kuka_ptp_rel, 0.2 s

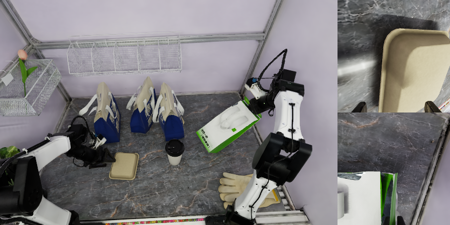R joints -27 109 111 -66 -21 -45, 428 -458 222, 52 13 -85, 36 -93 8, 5. L joints 1 93 54 -50 34 -1, 266 213 60, 1 -56 -83, 3 -83 56, 61. Camera -88 -67 824, 64 -1 -77, -4 -100 -2

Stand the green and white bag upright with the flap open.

R: PTP_REL {A1 3.32, A2 -3.93, A3 -2.42, A4 -1.33, A5 1.33, A6 2.83}
R: GRIP(0.5)
L: GRIP(61.6)
